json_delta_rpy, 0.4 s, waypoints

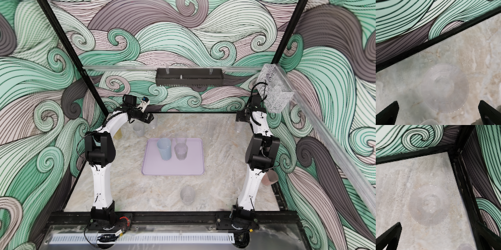R 544 -444 153, 56 -18 -80, -24 -97 6, 96. L 592 209 136, 61 -28 -74, -46 -89 -4, 96. Camera -130 -64 879, 65 0 -76, 0 -100 0

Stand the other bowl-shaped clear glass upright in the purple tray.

{"right": {"position": {"x": 6.9, "y": 9.3, "z": -17.5}, "rotation": {"roll": 3.5, "pitch": 0.5, "yaw": 3.2}, "grip": 1.00}, "left": {"position": {"x": -4.5, "y": -5.3, "z": -5.4}, "rotation": {"roll": -1.5, "pitch": 1.6, "yaw": -2.3}, "grip": 1.00}}
